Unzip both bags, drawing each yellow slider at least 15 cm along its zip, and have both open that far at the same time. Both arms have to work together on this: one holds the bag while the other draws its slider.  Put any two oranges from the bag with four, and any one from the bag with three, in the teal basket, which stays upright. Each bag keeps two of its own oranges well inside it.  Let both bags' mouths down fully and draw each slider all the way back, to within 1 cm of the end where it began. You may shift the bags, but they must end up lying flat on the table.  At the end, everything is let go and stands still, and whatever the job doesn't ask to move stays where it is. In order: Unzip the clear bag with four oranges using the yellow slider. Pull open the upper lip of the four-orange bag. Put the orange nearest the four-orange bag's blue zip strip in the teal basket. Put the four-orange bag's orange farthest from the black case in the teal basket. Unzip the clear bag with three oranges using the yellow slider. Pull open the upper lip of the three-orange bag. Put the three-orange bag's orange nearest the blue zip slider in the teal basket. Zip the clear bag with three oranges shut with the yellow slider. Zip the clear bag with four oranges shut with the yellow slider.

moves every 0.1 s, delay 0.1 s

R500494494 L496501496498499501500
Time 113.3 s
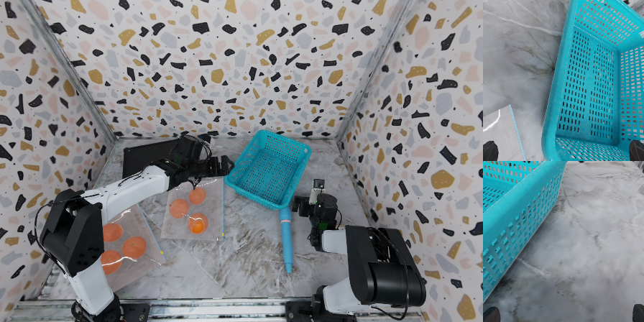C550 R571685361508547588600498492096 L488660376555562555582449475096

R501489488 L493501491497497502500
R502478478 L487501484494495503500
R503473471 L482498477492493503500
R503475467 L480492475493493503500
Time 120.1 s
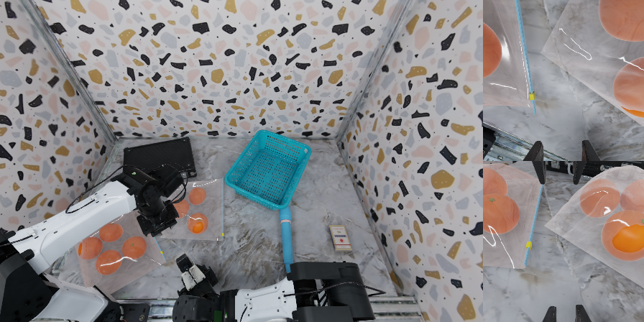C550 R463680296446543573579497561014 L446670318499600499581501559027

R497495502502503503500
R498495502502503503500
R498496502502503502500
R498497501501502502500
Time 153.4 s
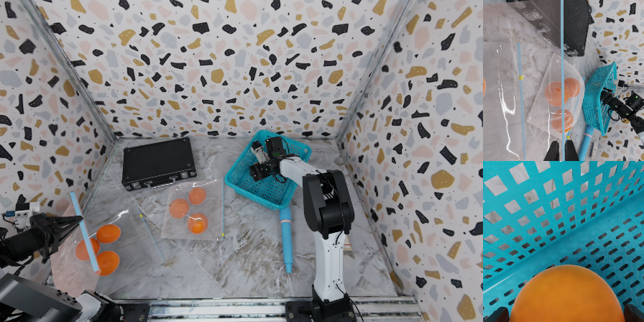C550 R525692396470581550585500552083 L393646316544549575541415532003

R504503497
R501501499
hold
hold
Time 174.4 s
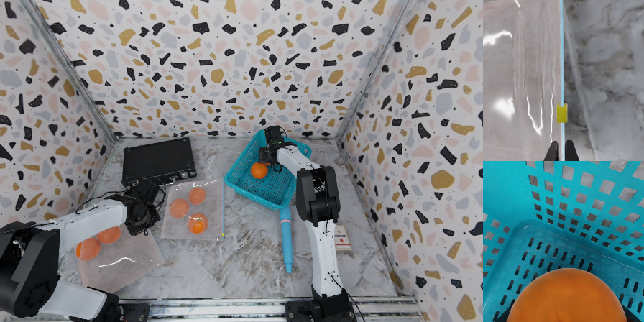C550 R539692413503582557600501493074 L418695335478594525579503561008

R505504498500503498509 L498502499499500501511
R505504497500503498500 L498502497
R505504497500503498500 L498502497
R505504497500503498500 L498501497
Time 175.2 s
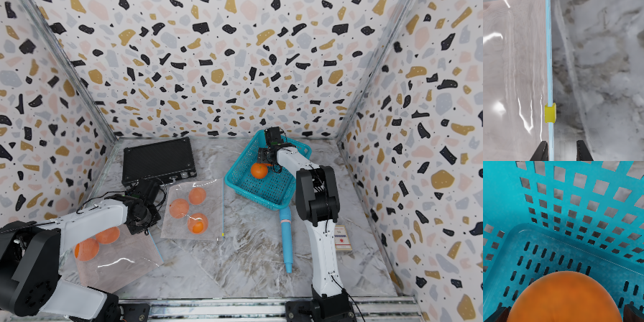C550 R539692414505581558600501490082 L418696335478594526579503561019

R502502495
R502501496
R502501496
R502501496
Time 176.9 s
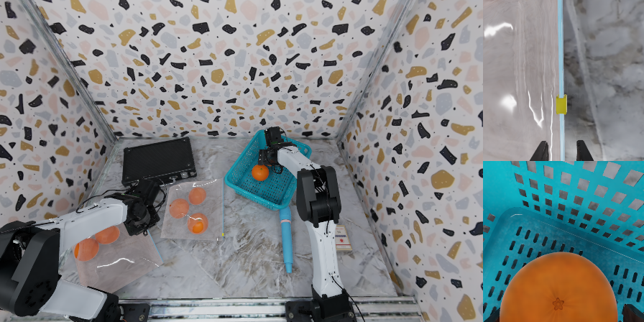C550 R541691408508585551599496491082 L417693333476595520579508560019

R487428477511499503500 L524441503499511495500
R482426469515499504500 L535442497495516494500
R480429467517499505500 L540446491491520493500
R480443470518500506500 L539454487489520493500
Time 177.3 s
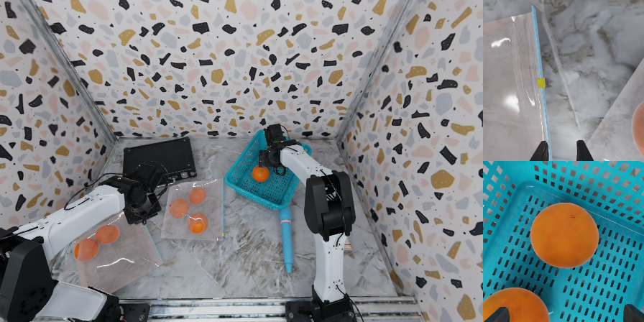C550 R538676392508585553600493495082 L426676336481596521586506550019

R480452477519501506500 L535462486489518494500
R481458484520502507500 L531470485488516495500
R480461485521502508500 L533478486490515495500
R479461485522501508500 L537483487491514494500
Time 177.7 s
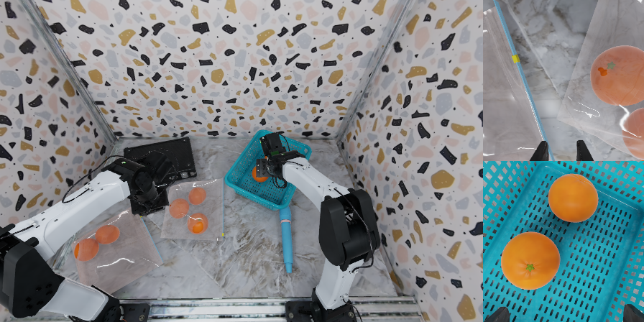C550 R535670378508581558600492498082 L436666334487598514594507535019

R478459484523501509500 L539487488493512494500
R477458484524501509495 L543493490494511494500
R477459483524502510495 L545498492496509494500
R477461483523502510492 L547501492496508494500
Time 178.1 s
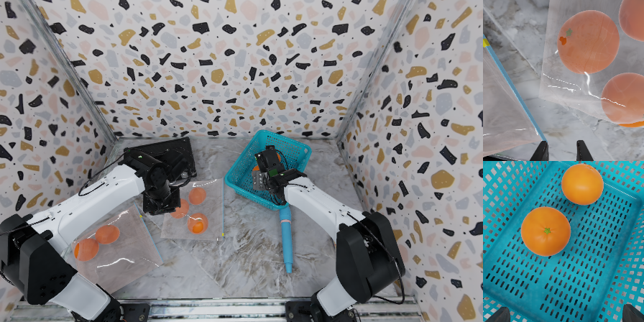C550 R530666364506575566600491501079 L448665331490599507597508521019

R477466483522502511492 L548502493497506494507
R478470482521502511492 L549502495498505493507
R479474481520503511492 L549501495498504493500
R479479481519503511492 L547501496498504493500
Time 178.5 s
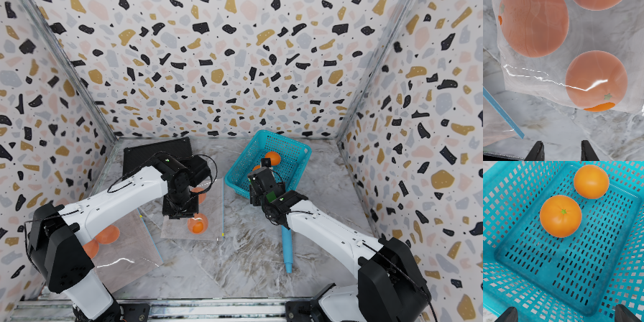C550 R525665352504567574599490505067 L462669328492600503599508512025

R478483480518504512492 L546501496498503493500
R479487480517504513492 L544501495497503493500
R479488479516505514492 L536499496498502493500
R479489478516505514492 L528497497498502494500
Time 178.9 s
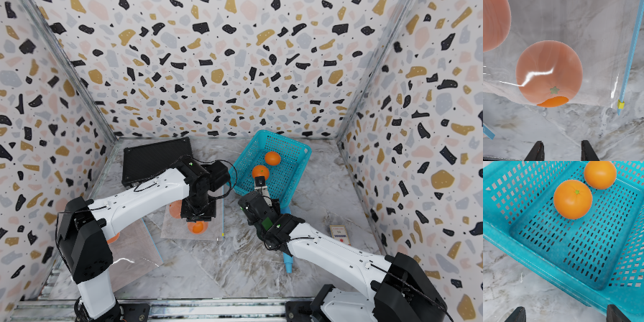C550 R521669340502562578599487507056 L474672327494600500600506506025

R478489478515505515492 L522495497499501494500
R478490477515505515492 L516493499500500494500
R479491476514506515492 L512493498500500495500
R479492475513506516492 L509492499500499495500
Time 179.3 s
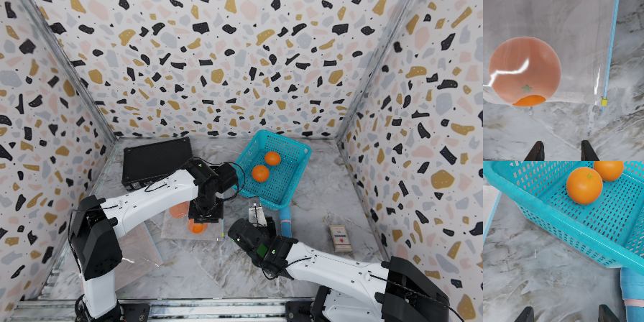C550 R517673328500556583599486509044 L478673326495600499600505505025

R480495473512506516492 L509492500500499495500
R482500472511506514492 L509492500500500495500
R483504471510506513492 L508492500500500495500
R488500482508507513492 L507494499500500496500
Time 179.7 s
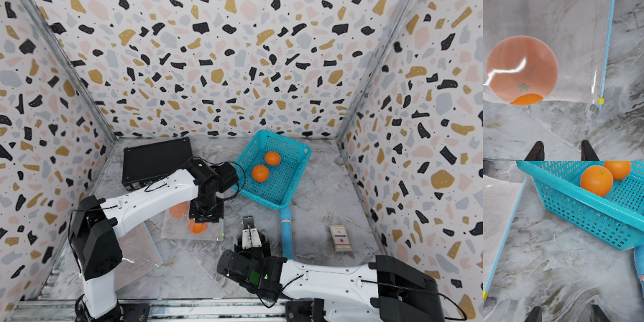C550 R511676317496549587599488511032 L479672327497600499600503505025

R490498485507507513492 L504496499
R489496486507507513492 L503497500
R486498485506506512492 L502497501
R484496486506505513492 L501497501
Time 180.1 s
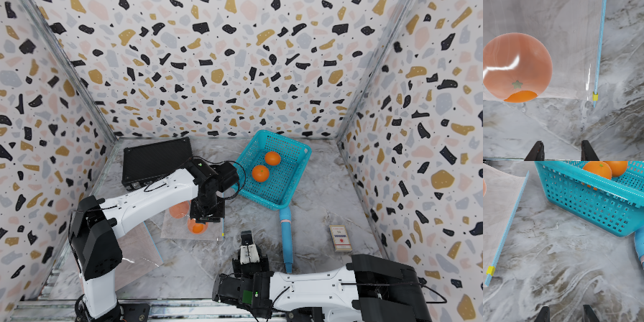C550 R511680310498545589599486509021 L480672326498600498600502505025

R484493490505505514493 L501497501
R485492492504504514500 L500498501
R485492493504504513500 L500498501
R485493494503503513500 L500498501
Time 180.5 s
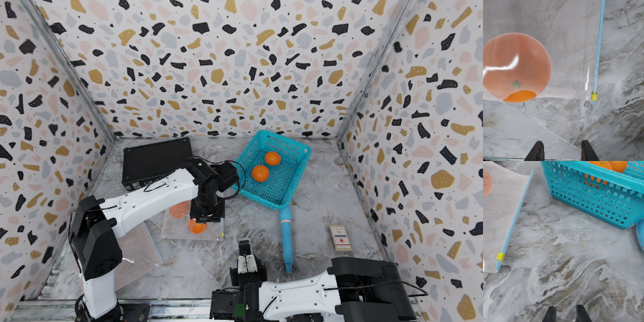C550 R510680307498543590599489508014 L480672326498600498600502505025

R485494494503503512500 L500498501
R485495494503503511500 L500498501
R484495494503503511500 L500498501
R485494496503503511500 L500498500
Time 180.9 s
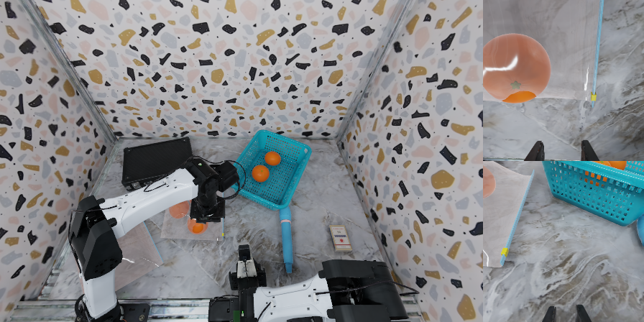C550 R509681304498541591599489507014 L480672326499600498600501505025

R487492498502503511500 L500498500
R487492500502502511500
R487492500502502510500
R487493500502501510500
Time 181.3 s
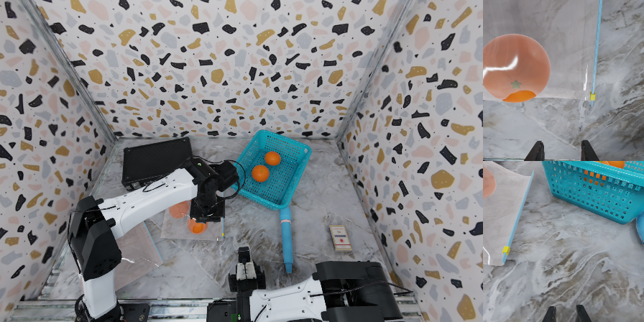C550 R509681304498541591599490506014 L480671326499600499600501505025

R486493500502501510500
R488494500501501509500
R490496500501501507500
R495498500500501504500
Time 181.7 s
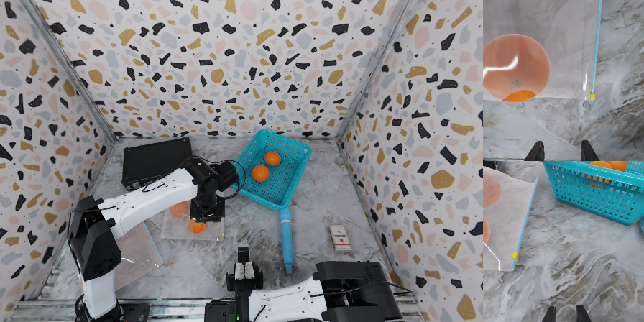C550 R506679304496539592600498505014 L480671326499600499600501505025

R498500500
hold
hold
R493506502501499500500 L504504500
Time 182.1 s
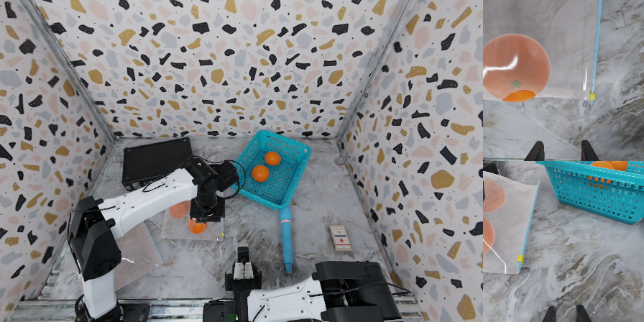C550 R505679304496539592600499504014 L480671326499600499600501505025

R487512504502499500500 L509508500
R477520508504499499500 L515514500499500500500
R471524511505498500500 L518519500497499501500
R469523513505498501500 L519524501496499501500
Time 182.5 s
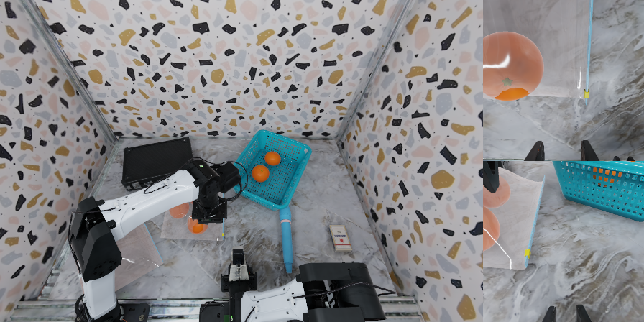C550 R500686305495537593600498506014 L483671325500600500600500505025

R476514511504499502500 L514524501495499502500
R479509512504499503500 L511524499493498501500
R482507513503499502500 L509521499492498501500
R486509514 L509521499491498500500
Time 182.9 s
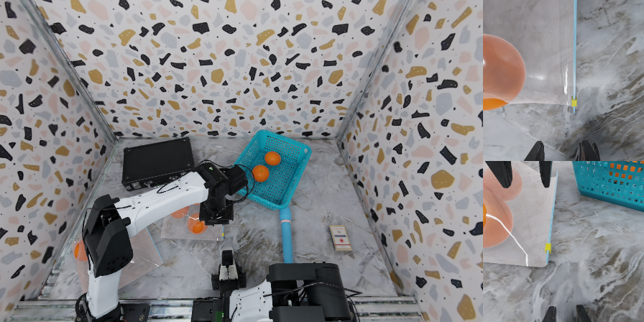C550 R494691308493533594600499507014 L487676326500600497600500506025

R489509513 L507521498491499501500
R490507510502499500500 L505519497491499501500
R492505509 L504517497492499501500
R494503507 L501515497493499502500
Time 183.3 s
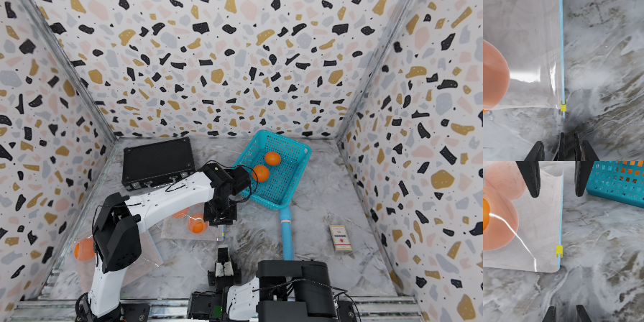C550 R490694310493532594600499508014 L490679326501600493600499506025

R497503508 L500516497492499502500
R499504509 L500517497492499502500
R500505511 L500518496491499502500
R501505510 L498518497491499503500
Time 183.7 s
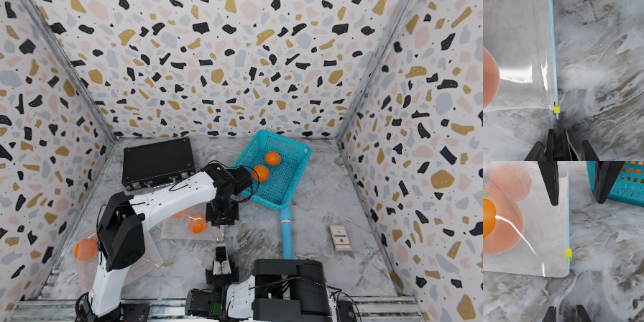C550 R489694312492531595600500508014 L491680326502599490600499506025

R502505507 L497515498493499503500
R503505504 L496513498494499503500
R504505502 L495512497494499503500
R505505502 L495511497494499503500
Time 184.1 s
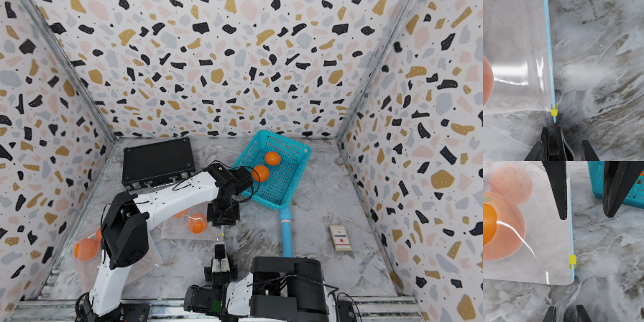C550 R488694313492530595600501508014 L491681326502599488600499507025

R506506502499500497500 L495511497494499503500
R505505502 L495510498495499502500
R503504501 L497507498497500502500
R501502500 L499502498
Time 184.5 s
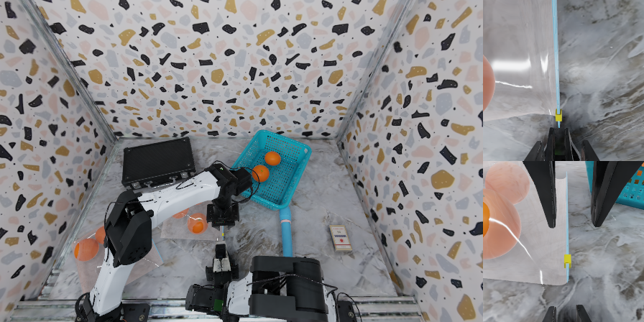C550 R489695314493530595600498508014 L490684326500599484600501508025

L499501498
hold
hold
hold
R499501503 L501504499
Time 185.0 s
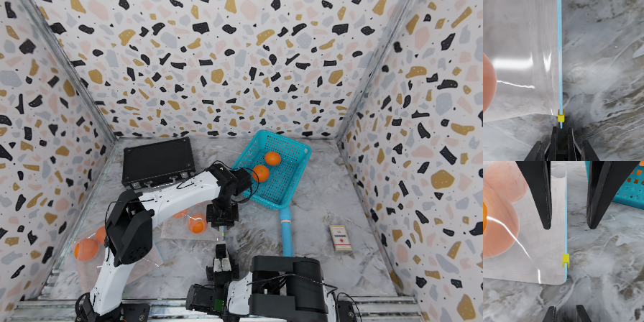C550 R489695314493531595600498508014 L490684325499599484600502508025

R499501505 L501508498
R498500509 L501514497
R497500509 L501519497
R497500509 L502520498
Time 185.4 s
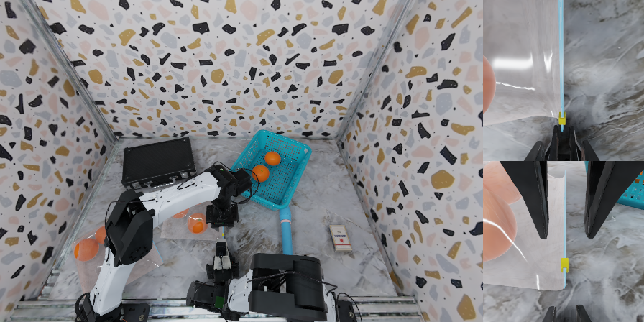C550 R490695316494531595600498507014 L489686325498599483600503508025

R497501506 L503515499
R497500505 L503513499
R497500505 L503512499
R497500506 L503513499
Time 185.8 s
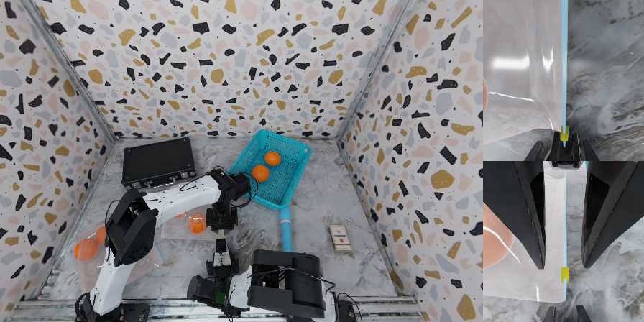C550 R489696318494531595600498508014 L489690324498599483600503508025

R498500506 L502512499
R498500505 L502512499
R497500504 L501511499
R497500503 L502508499
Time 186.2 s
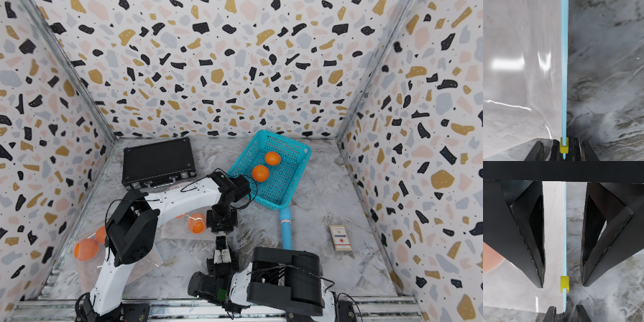C550 R489696320494531595600498507014 L489692324499599483600502508025

R497500501 L502507499
R498500500 L502505499
L501505498
L501505498
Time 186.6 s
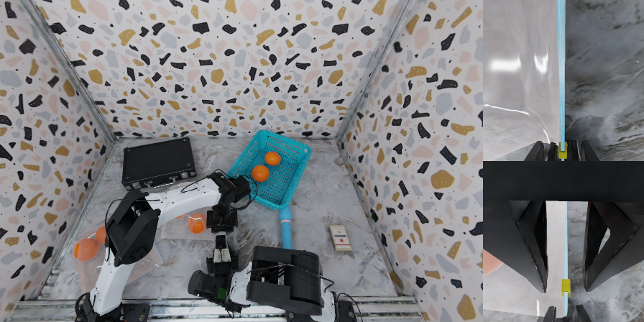C550 R489696321493531595600498508014 L489693324499599484600502508025

L501505498
L501503499
L501502500
hold
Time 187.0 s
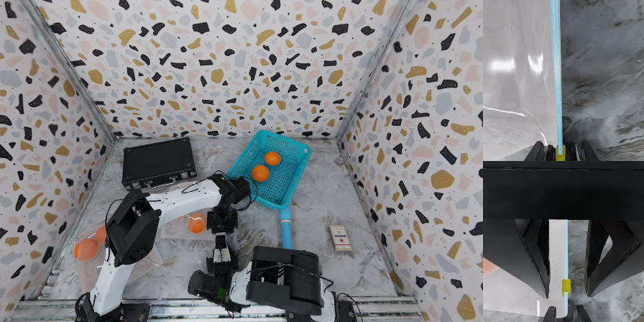C550 R489696321493531595600498508014 L490694324499599484600502507025

hold
hold
R500500500500500500495 L499500499500500500495
R500500500500501500495 L499500499500500500495
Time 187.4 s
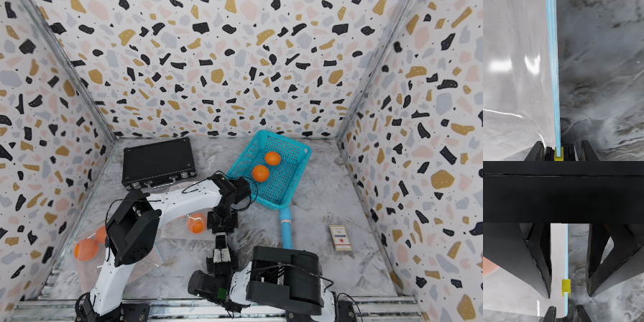C550 R489696321493531595600498508012 L490694324499599484600502507024

R500500500500501500495 L499500500500500500492
R500500500500501500495 L501498501500500499492
R499499500500500500495 L501498501500500499492
R499498500 L501498501500500499494
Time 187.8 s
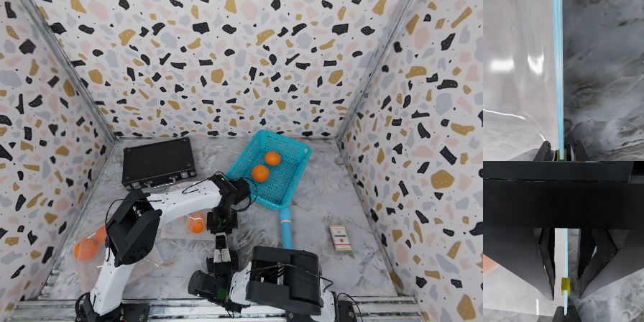C550 R489696320493532595600498508002 L489694324499599483600502507013

R499498500 L501498501501500499495
L501498501501500500495
R498499500 L501498501501500499495
R498499500 L501498501501500499495
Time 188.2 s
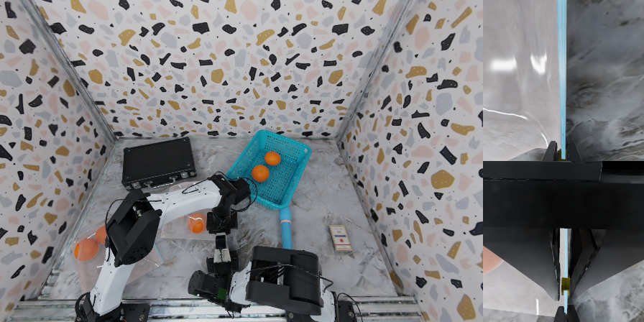C550 R489696320493531595600498508001 L489694324499599483600503507005

R498499500 L501498501
R498499500 L501498501
R499499500 L501498501501500499506
R499499500 L501498501
R499499500 L501498501
R499499500
R499499500
R499499501
R499499500
R499499500
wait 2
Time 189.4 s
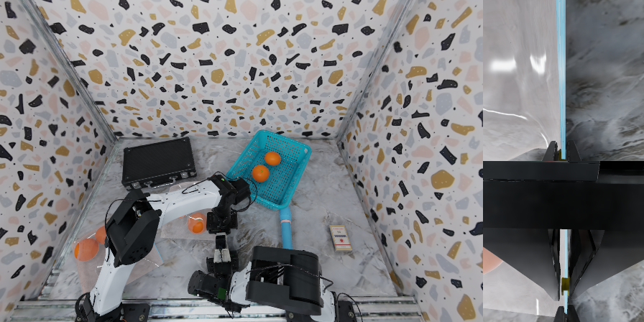C550 R489696321493531595600498508001 L489694324499599484600502507005

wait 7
R499499500 L500499506
L499499511
R498499500 L498499524506500500500
L498499535511500500500
R499501500 L498500544518500501500
R499503499 L497502551525500502500
R499503499 L497502558531500502500
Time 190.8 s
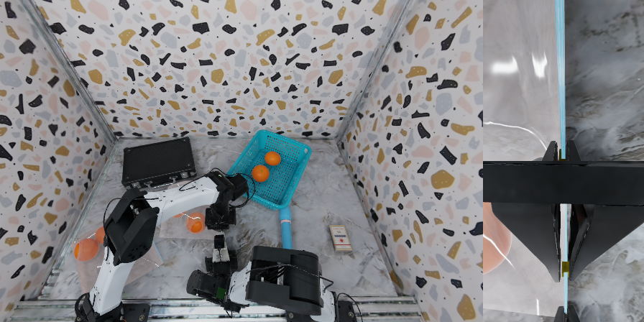C550 R488695321493531595600497508001 L488694330499600491600502507005

R499503499 L496502562534500503500
R498503500 L495501564536500503500
R498503500 L495502565536500503500
R497503500 L495501564536500504500
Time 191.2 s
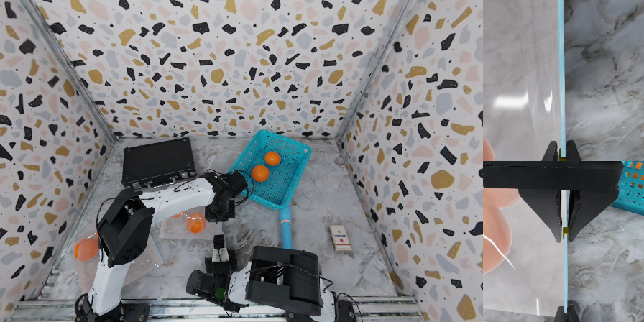C550 R488696321493532595600497508001 L486694342498599517600500507005

R498502500 L495500561534500504500
R499502500 L497500553529500504500
R499501500 L498500546525500503500
L498499540522500503500
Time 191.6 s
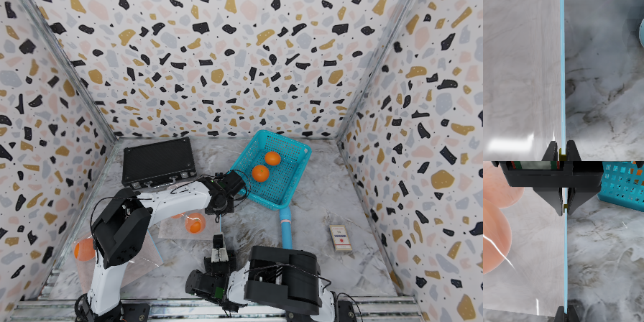C550 R487696321493532594600498508001 L485694354496592540600501507005

L498500535520500503500
L499500530517500502500
L499500526515500502500
L500500522512500502500
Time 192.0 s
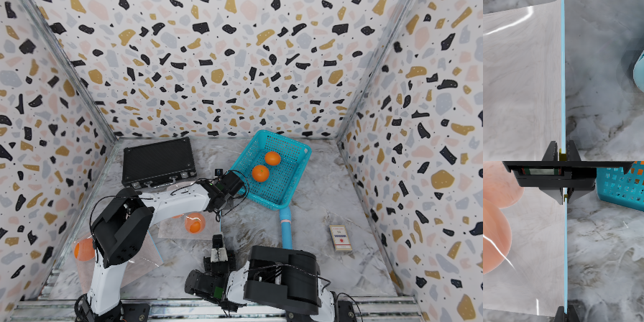C550 R487696321493532594600498508001 L484694360495585552600501507005

L499500521511500502500
R500501500 L499501520511500502500
L498501521512499502500
L498501518510499502500
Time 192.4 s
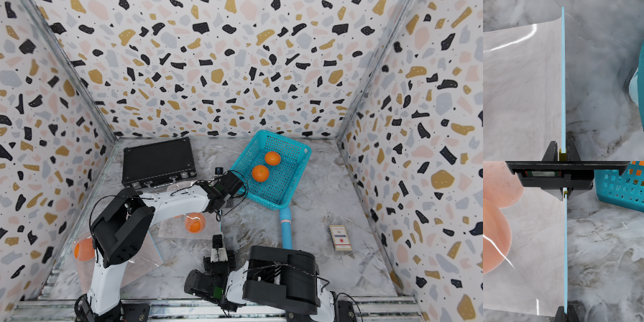C550 R487696321494531595600498507001 L484694363496582557600501506005

L498502515508499502500
L498502514507499502500
L499502513506499502500
L499502513506499502500
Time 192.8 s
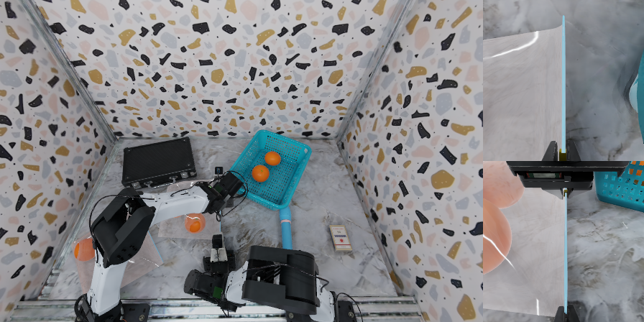C550 R487696321494531595600498507001 L484694364496581558600501507005

L499502513506499502500
L499502512506499502500
L499503511505499501500
L499503509504499501500
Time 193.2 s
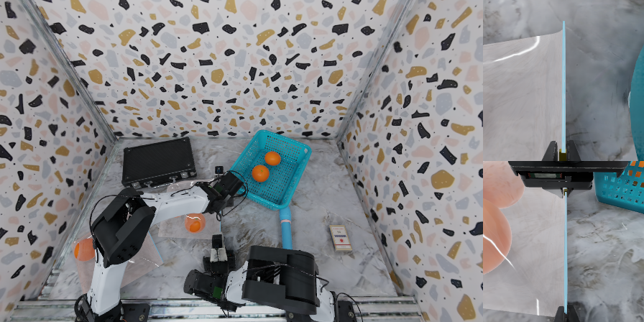C550 R487696321494531595600498507001 L484693365495579561600501507005

L499504506
L499503504
L499503502
L500504501
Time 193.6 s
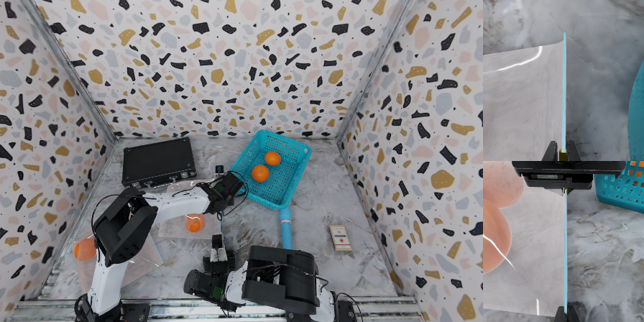C550 R487696321494531595600498507001 L484693367494577564600502507005

L500504500
L500503500
L500503499
L500503499
